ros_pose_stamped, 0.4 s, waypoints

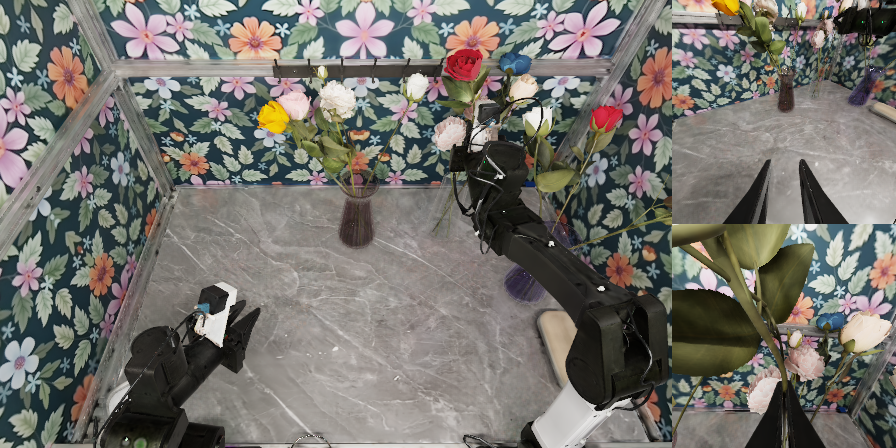R 539 -210 388, 100 -3 9, -4 -100 9, 4. L 199 218 260, 84 -48 -26, -50 -87 0, 29. Camera -119 61 886, 63 0 -77, 0 -100 0
right_pose: {position: {x: 0.5387, y: -0.2096, z: 0.3884}, orientation: {x: 0.675, y: 0.020, z: 0.736, w: 0.043}}
right_gripper: {position: 0.0040}
left_pose: {position: {x: 0.1988, y: 0.2182, z: 0.2600}, orientation: {x: 0.766, y: -0.202, z: 0.589, w: 0.157}}
left_gripper: {position: 0.0289}

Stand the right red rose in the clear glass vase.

right_pose: {position: {x: 0.5417, y: -0.2102, z: 0.3117}, orientation: {x: 0.632, y: 0.016, z: 0.774, w: 0.040}}
right_gripper: {position: 0.0000}
left_pose: {position: {x: 0.1988, y: 0.2182, z: 0.2599}, orientation: {x: 0.766, y: -0.202, z: 0.589, w: 0.158}}
left_gripper: {position: 0.0304}
